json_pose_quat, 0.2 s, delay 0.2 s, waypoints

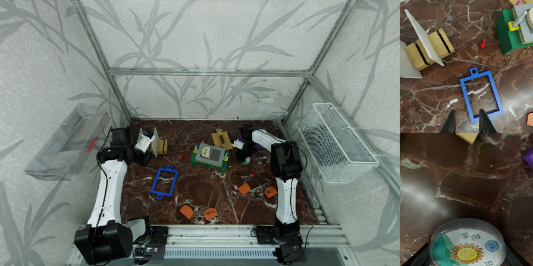R 409 -216 14, -1 0 -100, 64 -77 0, 77. L 288 294 232, 51 -25 -82, -44 -90 0, 25. Camera -115 62 886, 64 -1 -77, 0 -100 1
{"right": {"position": [0.409, -0.216, 0.014], "rotation": [0.001, -0.941, -0.339, 0.004], "gripper": 0.077}, "left": {"position": [0.288, 0.294, 0.232], "rotation": [0.068, 0.929, -0.217, 0.291], "gripper": 0.025}}

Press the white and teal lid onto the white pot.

{"right": {"position": [0.388, -0.221, 0.071], "rotation": [-0.001, -0.940, -0.339, 0.016], "gripper": 0.037}, "left": {"rotation": [0.064, 0.929, -0.218, 0.291]}}
